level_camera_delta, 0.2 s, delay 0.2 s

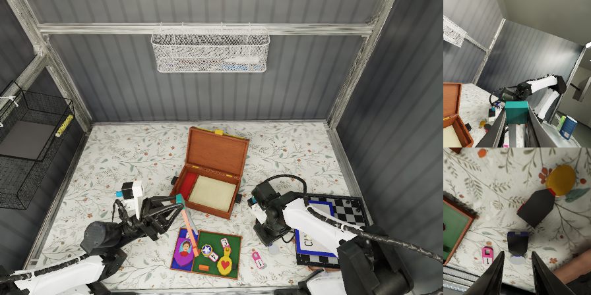R 149 844 312, -4 100 5, 86 1 51, 44. L -112 588 301, 87 -38 33, 15 -43 -89, 31. Camera 882, 0 77 63, 100 0 0

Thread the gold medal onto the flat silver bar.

R493456538502539500499 L500500500500500500469
